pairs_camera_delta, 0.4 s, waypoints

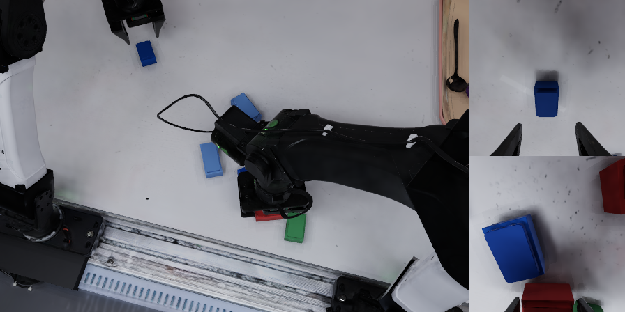R 62 87 721, 2 42 91, 100 -10 2, 56. L -188 -247 827, 0 42 91, 95 -30 13, 53. Camera 720, -1 -41 -91

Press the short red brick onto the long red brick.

R: position x=-1 y=+1 z=+6 rotation rx=-0.3 ry=+0.0 rz=+0.2 grip=-1 | L: position x=+0 y=-1 z=+0 rotation rx=+0.0 ry=+0.5 rz=-0.2 grip=-1
